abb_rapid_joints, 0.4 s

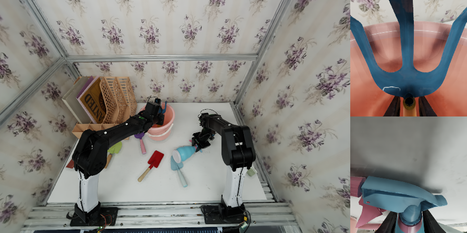R joints 7 119 82 -62 -22 66, 335 -195 23, -17 36 -92, -87 -49 -3, 34. L joints -32 121 93 -12 -12 -11, 510 25 125, 74 -22 -64, -27 -96 1, 23. Camera -61 -65 795, 65 -1 -76, -1 -100 0
T_ROB_R: MoveAbsJ [7.0,119.2,82.1,-61.5,-22.2,66.0], vmax, fine, tool0;
T_ROB_R: g_MoveTo 33.7;
T_ROB_L: MoveAbsJ [-31.9,121.0,92.7,-12.1,-12.1,-10.8], vmax, fine, tool0;
T_ROB_L: g_MoveTo 23.5;

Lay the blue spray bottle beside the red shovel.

T_ROB_R: MoveAbsJ [7.6,118.2,82.5,-62.5,-22.2,66.6], vmax, fine, tool0;
T_ROB_R: g_MoveTo 0.0;
T_ROB_L: MoveAbsJ [-31.9,121.0,92.7,-12.2,-12.1,-10.8], vmax, fine, tool0;
T_ROB_L: g_MoveTo 49.6;
